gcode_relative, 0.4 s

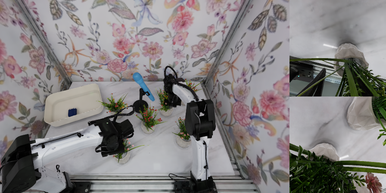R 454 -251 78, 13 -19 -97, -28 -95 15, 8. L 158 95 99, 1 8 -100, 23 -97 -7, 56. Camera -58 -59 794, 64 0 -77, -1 -100 0

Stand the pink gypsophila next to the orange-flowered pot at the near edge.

T1 G91 G1 X0.8 Y-0.1 Z32.7 A0.6 B-2.4 C0.1 S0.0
T2 G91 G1 X6.6 Y-2.1 Z34.0 A-4.0 B-3.6 C-0.1 S55.7
